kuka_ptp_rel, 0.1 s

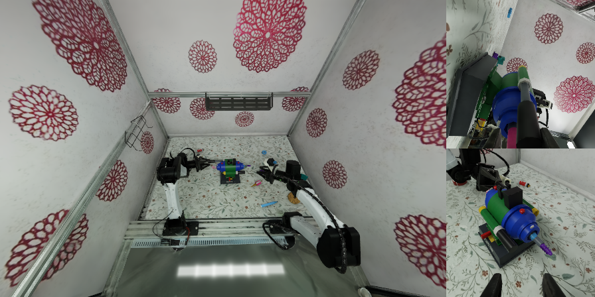R joints 2 56 32 -11 -49 -25, 268 -168 191, 53 77 -36, 82 -57 0, 35. L joints 4 128 53 66 87 -103, 396 164 95, 12 -99 0, 36 4 93, 34. Camera -137 65 878, 65 -1 -76, -2 -100 0

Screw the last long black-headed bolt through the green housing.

R: GRIP(35.4)
L: PTP_REL {A1 0.03, A2 0.11, A3 0.12, A4 0.02, A5 0.06, A6 -0.12}
L: GRIP(34.3)
